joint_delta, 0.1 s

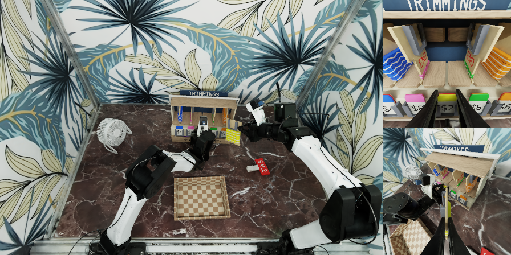R joints 7 86 71 -27 -34 -6, 400 -159 228, 53 65 -55, 59 -75 -30, 4. L joints -43 129 78 35 -39 -10, 499 -14 101, 97 -6 -25, -6 -100 1, 31. Camera -115 58 879, 62 -2 -78, -1 -100 2

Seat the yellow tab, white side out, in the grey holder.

R500500500500500500496 L500494501500500499499
